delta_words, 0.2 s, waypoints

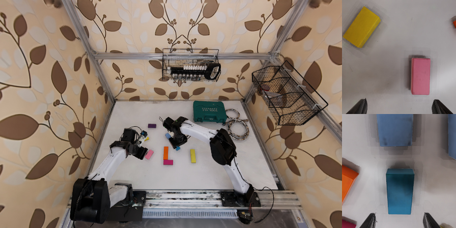R 35 847 425, -1 100 0, 86 1 52, 51. L -194 814 377, 20 91 36, 87 0 -49, 72. Camera 889, -1 77 63, 100 1 0

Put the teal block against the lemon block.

R down 4 tipaway 0 open 1 L tipaway 0
